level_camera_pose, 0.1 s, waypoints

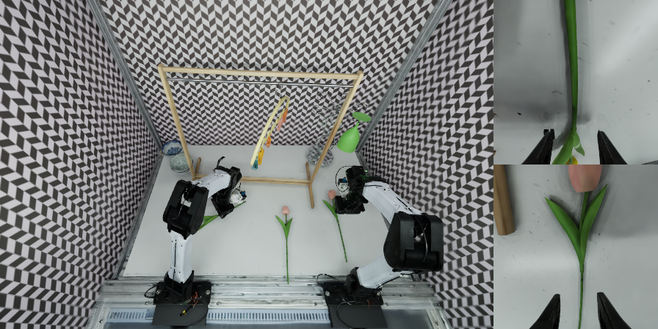R 400 818 397, 1 100 8, 100 -1 -1, 36. L -121 873 420, -21 97 -13, 50 -1 -86, 46. Camera 902, 0 78 62, 100 0 0
R600705349501600508600499499036 L470718355479597487550499414046

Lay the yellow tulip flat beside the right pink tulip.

R595696347501599512600499502036 L470723356480597488549499413046
